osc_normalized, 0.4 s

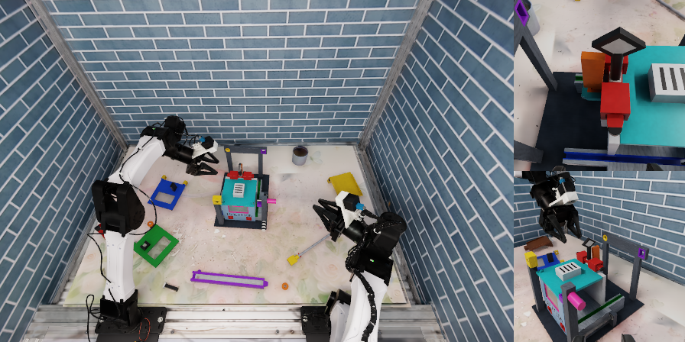R 244 -255 264, 69 72 -3, 72 -69 3, 24. L 455 78 190, 0 -81 -58, -100 2 -2, 50. Camera -120 -86 875, 63 1 -78, 0 -100 -2

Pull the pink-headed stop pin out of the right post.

[0.000, 0.000, 0.000, 0.000, 0.000, 0.000, 0.49, -0.002, -0.039, -0.030, -0.053, -0.002, -0.042, -0.06]
